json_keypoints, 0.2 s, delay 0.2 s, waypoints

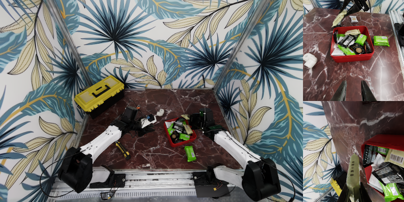R 339 -210 146, 72 26 -65, -68 4 -73, 12. L 251 42 173, 12 -83 -55, -99 -16 2, 22. Camera -109 70 895, 62 -3 -78, -2 -100 2
{"right": {"points": [253.2, -242.1, 223.0, 350.1, -211.1, 157.4, 328.2, -209.7, 133.7]}, "left": {"points": [236.3, 141.8, 238.3, 230.4, 39.0, 173.2, 271.8, 45.7, 172.4]}}

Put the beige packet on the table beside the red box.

{"right": {"points": [232.9, -281.0, 234.5, 322.3, -235.1, 167.0, 300.6, -237.3, 144.2]}, "left": {"points": [235.0, 140.9, 239.0, 230.4, 38.4, 173.2, 272.0, 45.6, 172.7]}}
